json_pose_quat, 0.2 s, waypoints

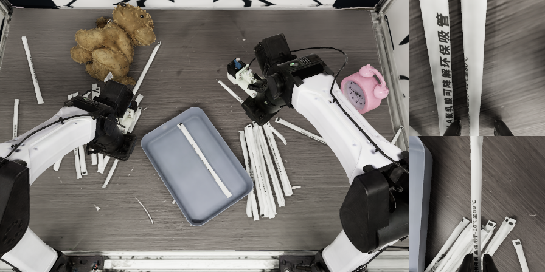R 364 -151 113, 14 18 -97, 69 -72 -4, 7. L 290 189 13, -1 1 -100, -33 -94 0, 27. Camera 52 -29 843, 32 0 -95, 0 -100 0
{"right": {"position": [0.364, -0.151, 0.113], "rotation": [0.060, -0.922, -0.368, -0.099], "gripper": 0.007}, "left": {"position": [0.290, 0.189, 0.013], "rotation": [0.001, -0.986, 0.168, 0.007], "gripper": 0.027}}

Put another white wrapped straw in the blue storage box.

{"right": {"position": [0.322, -0.113, 0.115], "rotation": [0.053, -0.925, -0.359, -0.115], "gripper": 0.006}, "left": {"rotation": [0.001, -0.985, 0.171, 0.008]}}
